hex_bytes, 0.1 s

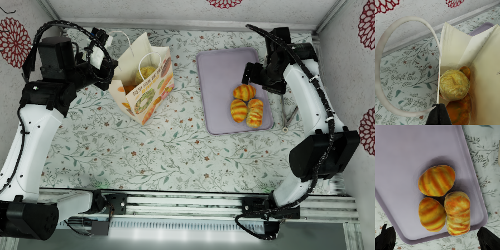R 252 717 367, -6 98 18, 96 11 -27, 92. L -212 599 372, 43 60 68, 84 2 -54, 2. Camera 874, 1 96 29, 100 -1 0

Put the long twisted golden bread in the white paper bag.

8028228137F87EC81B000800800800800800800FFF
